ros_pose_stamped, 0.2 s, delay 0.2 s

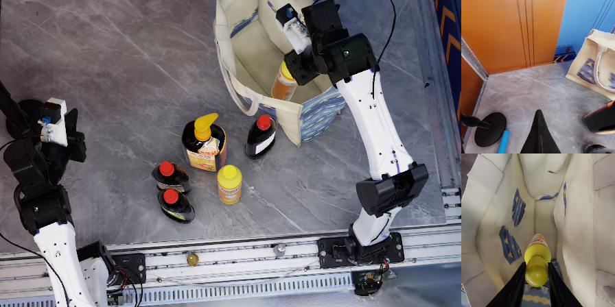R 379 -165 280, 38 23 -89, 52 -85 0, 30. L 304 306 258, 90 -29 -33, -30 -95 1, 0. Camera -112 13 1376, 27 -2 -96, -8 -100 0
right_pose: {position: {x: 0.3788, y: -0.1655, z: 0.2799}, orientation: {x: -0.937, y: -0.264, z: -0.221, w: 0.063}}
right_gripper: {position: 0.0301}
left_pose: {position: {x: 0.3039, y: 0.3058, z: 0.2584}, orientation: {x: 0.806, y: -0.120, z: 0.572, w: 0.091}}
left_gripper: {position: 0.0000}

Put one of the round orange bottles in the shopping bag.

right_pose: {position: {x: 0.3578, y: -0.1814, z: 0.2430}, orientation: {x: -0.952, y: -0.263, z: -0.151, w: 0.044}}
right_gripper: {position: 0.0000}
left_pose: {position: {x: 0.3041, y: 0.3057, z: 0.2585}, orientation: {x: 0.806, y: -0.121, z: 0.572, w: 0.092}}
